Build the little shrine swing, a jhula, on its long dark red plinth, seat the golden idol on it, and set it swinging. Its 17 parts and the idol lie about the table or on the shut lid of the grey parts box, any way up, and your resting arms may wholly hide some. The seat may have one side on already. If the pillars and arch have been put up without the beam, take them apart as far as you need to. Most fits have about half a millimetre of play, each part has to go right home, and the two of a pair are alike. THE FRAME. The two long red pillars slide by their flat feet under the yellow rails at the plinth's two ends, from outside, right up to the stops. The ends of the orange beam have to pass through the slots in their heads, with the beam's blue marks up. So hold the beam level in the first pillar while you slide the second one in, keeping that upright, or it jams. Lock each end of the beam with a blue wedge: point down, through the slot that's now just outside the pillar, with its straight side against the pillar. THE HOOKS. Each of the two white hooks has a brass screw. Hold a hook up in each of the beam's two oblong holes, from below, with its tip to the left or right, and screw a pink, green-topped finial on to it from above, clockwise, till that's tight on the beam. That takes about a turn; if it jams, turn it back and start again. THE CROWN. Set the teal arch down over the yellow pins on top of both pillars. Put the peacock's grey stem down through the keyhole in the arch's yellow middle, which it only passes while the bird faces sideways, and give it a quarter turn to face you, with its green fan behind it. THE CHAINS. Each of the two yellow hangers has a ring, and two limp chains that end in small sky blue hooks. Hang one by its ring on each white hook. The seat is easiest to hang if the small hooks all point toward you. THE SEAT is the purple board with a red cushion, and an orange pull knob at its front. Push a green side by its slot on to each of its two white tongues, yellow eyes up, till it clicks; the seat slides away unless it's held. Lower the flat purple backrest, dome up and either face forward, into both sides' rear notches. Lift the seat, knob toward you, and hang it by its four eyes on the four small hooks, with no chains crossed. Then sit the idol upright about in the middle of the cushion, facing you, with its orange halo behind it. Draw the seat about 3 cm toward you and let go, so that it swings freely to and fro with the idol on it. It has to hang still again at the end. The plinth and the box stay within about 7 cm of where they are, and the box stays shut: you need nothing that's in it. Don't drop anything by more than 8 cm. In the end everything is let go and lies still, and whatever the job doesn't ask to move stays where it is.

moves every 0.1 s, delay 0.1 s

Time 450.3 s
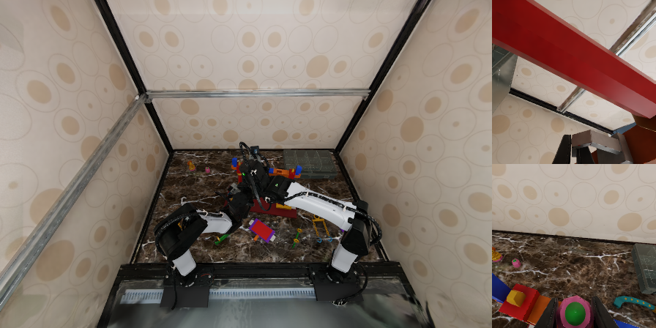C551 R507648373495539592600500506028 L511667372532494594451413512004

R500499499501514501500 L500498500
R500499499502509501500
R500499499503506501500 L500498500
R500500499503505500500 L500498500
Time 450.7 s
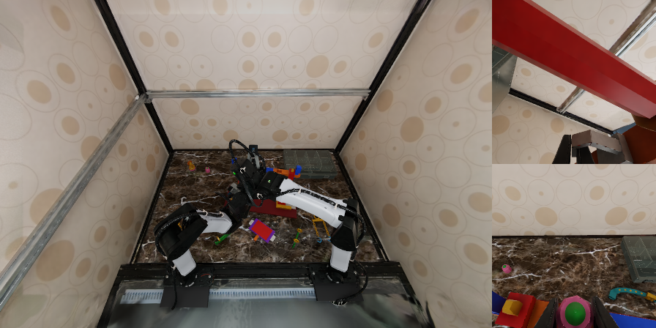C551 R507647374502541591600501497028 L511667372532494594451413512004

R500501499503504499500
R500501499503504499500
R500501499503504499500 L500498500
R499501499503503499500 L499498500
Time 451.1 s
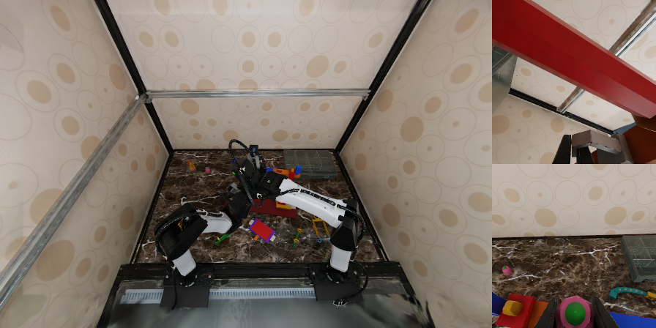C551 R507647373504539592600502495028 L511667372533494594451413512004

L499498500
L499498500
L500498500
L499498500
